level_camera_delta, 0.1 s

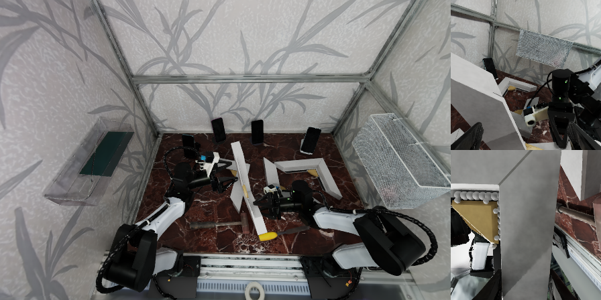R 110 747 283, -98 18 -2, 18 90 -39, 41. L 7 616 377, 97 -1 26, 25 -24 -94, 86. Camera 892, -2 79 62, 100 3 0

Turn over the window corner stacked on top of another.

R495470495512495513485 L500510498497500501499
